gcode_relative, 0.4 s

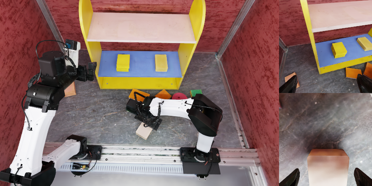R 167 -40 46, 17 -11 -98, -50 -86 1, 85. L 271 246 400, 89 -20 -41, -22 -98 0, 91. Camera -191 22 923, 53 -1 -85, 2 -100 2

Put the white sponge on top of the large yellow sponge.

T1 G91 G1 X2.1 Y-1.2 Z-11.7 A-0.1 B0.1 C0.0 S84.9
T2 G91 G1 X0.0 Y0.0 Z0.0 A0.0 B0.0 C0.0 S91.2
